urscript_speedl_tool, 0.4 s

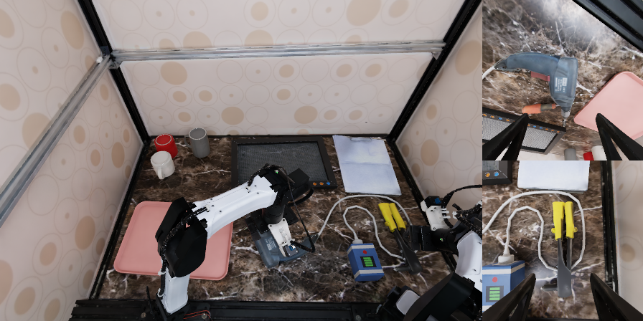R 516 761 337, -1 87 49, 100 2 -2, 80. L 64 737 351, -1 100 0, -91 -1 -42, 94. Camera 877, -2 76 65, 100 3 0

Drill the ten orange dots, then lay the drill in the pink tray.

speedl(in_tool([0.000, 0.000, 0.000, 0.00, 0.00, 0.00]), a=5) # right
rq_move(40) # right
speedl(in_tool([-0.020, -0.003, 0.069, 0.01, 0.00, 0.04]), a=5) # left
rq_move(0) # left
